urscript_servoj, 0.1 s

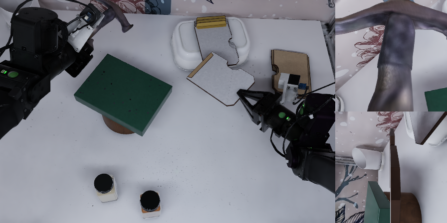R joints -3 89 32 39 -44 65, 388 -204 151, 70 68 -22, -1 -30 -95, 5. L joints -15 88 74 -15 0 32, 457 173 263, 84 -23 -50, -48 -74 -46, 31. Camera -12 4 833, 45 -3 -89, 1 -100 4
servoj([-0.0505, 1.5612, 0.5611, 0.6860, -0.7634, 1.1261]) # right
rq_move(241) # right
servoj([-0.2682, 1.5438, 1.2981, -0.2621, -0.0044, 0.5544]) # left
rq_move(164) # left

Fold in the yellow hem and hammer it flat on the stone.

servoj([-0.0620, 1.5471, 0.5794, 0.7966, -0.7127, 1.1304]) # right
rq_move(255) # right
servoj([-0.2773, 1.5729, 1.3508, -0.3361, -0.0195, 0.5129]) # left
rq_move(253) # left
